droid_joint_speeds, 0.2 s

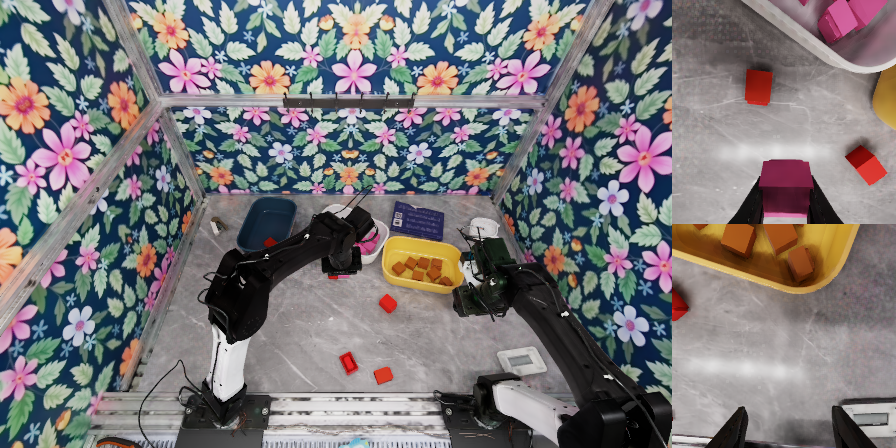R joints 8 60 52 -65 1 1, 209 -284 141, 26 1 -96, 10 -99 2, 60. L joints -41 112 96 -61 -5 -44, 327 29 119, 21 -8 -97, 3 -100 9, 31. Camera -152 50 875, 65 0 -76, 0 -100 0

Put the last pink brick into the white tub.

[0.01, 0.00, -0.01, 0.01, -0.01, 0.00, 0.37, 0.14, 0.19, 0.36, 0.12, -0.03, 0.46, 1.00]
